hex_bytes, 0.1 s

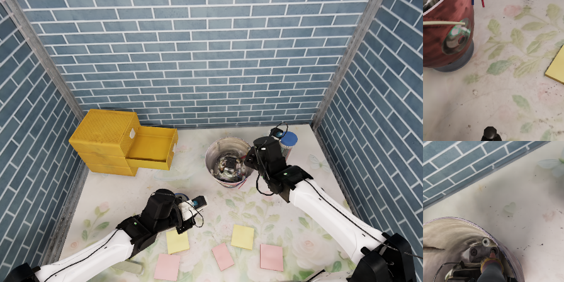R 150 631 475, -8 57 82, 90 40 -19, 22. L -51 729 312, 67 57 48, 41 26 -88, 3. Camera 861, -1 76 65, 100 1 0

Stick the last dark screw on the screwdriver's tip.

80B7F67F68057FE7FBFFF84181781188488F798FFF
